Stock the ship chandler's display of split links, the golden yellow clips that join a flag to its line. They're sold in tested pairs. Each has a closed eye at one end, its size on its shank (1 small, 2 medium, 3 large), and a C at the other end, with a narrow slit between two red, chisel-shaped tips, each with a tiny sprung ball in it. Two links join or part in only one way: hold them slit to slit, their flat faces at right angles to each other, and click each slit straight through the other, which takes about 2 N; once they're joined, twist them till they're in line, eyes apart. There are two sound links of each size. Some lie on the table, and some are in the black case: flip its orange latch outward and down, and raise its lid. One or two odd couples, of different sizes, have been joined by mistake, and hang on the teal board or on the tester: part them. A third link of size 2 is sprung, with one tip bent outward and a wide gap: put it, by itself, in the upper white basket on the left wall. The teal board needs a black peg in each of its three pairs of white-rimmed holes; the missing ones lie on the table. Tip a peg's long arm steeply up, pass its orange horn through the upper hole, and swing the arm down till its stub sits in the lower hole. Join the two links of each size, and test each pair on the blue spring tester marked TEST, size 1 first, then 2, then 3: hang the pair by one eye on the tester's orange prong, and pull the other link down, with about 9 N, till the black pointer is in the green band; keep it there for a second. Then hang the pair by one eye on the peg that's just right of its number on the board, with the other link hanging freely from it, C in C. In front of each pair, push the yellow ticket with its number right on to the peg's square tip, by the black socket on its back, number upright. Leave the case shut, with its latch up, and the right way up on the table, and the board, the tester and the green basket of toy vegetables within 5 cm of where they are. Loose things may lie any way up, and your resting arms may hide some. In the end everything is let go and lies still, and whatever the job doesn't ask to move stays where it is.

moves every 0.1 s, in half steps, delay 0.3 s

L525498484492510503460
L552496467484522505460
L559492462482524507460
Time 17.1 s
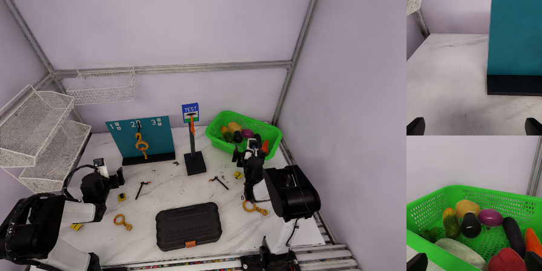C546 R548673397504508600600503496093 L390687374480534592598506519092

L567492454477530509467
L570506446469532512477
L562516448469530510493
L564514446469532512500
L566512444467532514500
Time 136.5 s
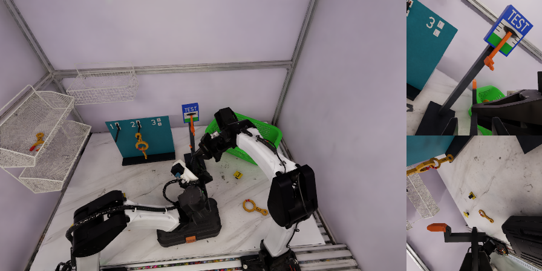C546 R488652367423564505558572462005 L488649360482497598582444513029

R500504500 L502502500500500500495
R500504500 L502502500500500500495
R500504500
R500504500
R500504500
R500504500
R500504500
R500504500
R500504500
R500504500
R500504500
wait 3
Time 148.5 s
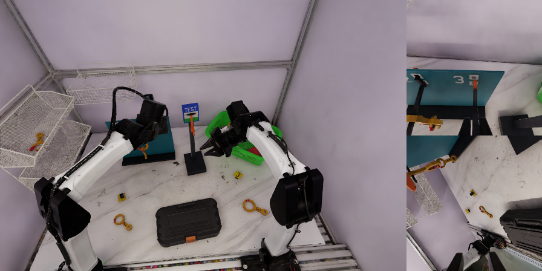C546 R497644366423563505557573462024 L450635396489555583599499514005

hold
L498500502
L496500502
L496502502
L496500502
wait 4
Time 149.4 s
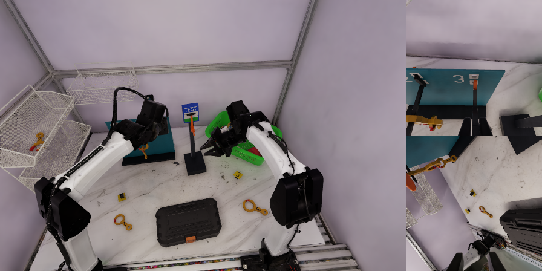C546 R497644366423564505557573462024 L450636396489555583599500513005

L498496502
L496494504
L496494506
L495494508
L493494512502502496495
L495492514
L497492514504502496495
L499494514504504496495
L501494514504504496495
L499494518506504496495
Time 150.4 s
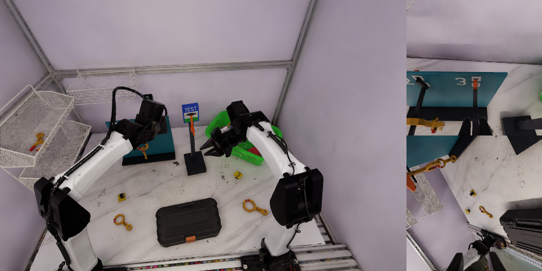C546 R497644366423564505557573462024 L449636397489555583599500513005

L497496518506504496495
L497496518506504496495
L497496516504504496495
L497496514504504496495
L497498510
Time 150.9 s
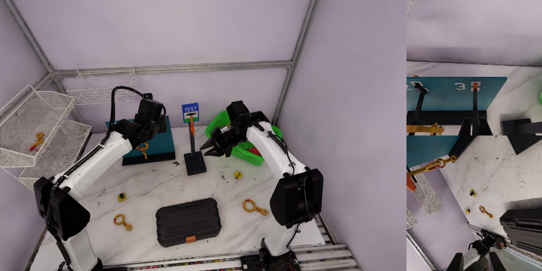C546 R497644366423564505557573462024 L448635399490553584599499512005

L499498508
L500500506
L500498504
hold
hold
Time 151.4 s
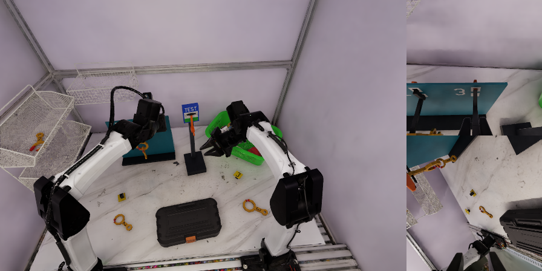C546 R497644366423564505557573462024 L448635401492551585599498511005

hold
hold
hold
hold
L506502496508496505495
